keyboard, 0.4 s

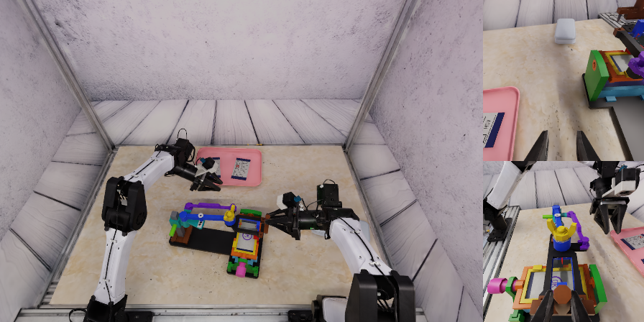R 86 696 379, -94 28 18, 20 4 98, 14. L -90 763 555, 88 43 -20, -22 0 -98, 24. Camera 892, 0 75 66, 100 0 0

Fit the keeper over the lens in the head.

R> a2 f4 x14 L> x1
